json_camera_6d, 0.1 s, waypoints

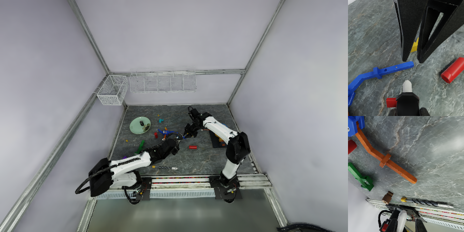R 80 152 824, -54 61 58, 73 69 -4, 17. L 23 190 787, 49 -17 85, 73 62 -29, 19. Camera 889, -1 -62 -78
{"right": {"position": [0.080, 0.152, 0.824], "rotation": [0.417, -0.398, 0.817, 0.727, 0.685, -0.038], "gripper": 0.017}, "left": {"position": [0.023, 0.190, 0.787], "rotation": [0.479, -0.764, -0.432, 0.727, 0.621, -0.292], "gripper": 0.019}}

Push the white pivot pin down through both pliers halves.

{"right": {"position": [0.073, 0.145, 0.848], "rotation": [0.268, -0.603, 0.752, 0.771, 0.602, 0.208], "gripper": 0.042}, "left": {"position": [-0.002, 0.202, 0.793], "rotation": [0.414, -0.888, -0.202, 0.818, 0.460, -0.347], "gripper": 0.000}}
